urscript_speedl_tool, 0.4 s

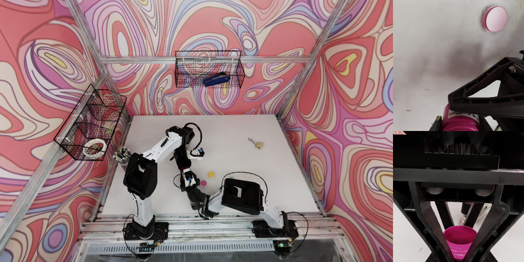R -64 804 383, -35 1 94, 94 -2 35, 42. L -69 789 388, 8 97 -23, 35 -24 -91, 32. Camera 892, 0 77 64, 100 0 0

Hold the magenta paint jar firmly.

speedl(in_tool([0.000, -0.001, 0.001, 0.01, 0.00, 0.00]), a=5) # right
rq_move(255) # right
speedl(in_tool([0.000, 0.000, 0.000, 0.00, 0.00, 0.00]), a=5) # left
rq_move(201) # left
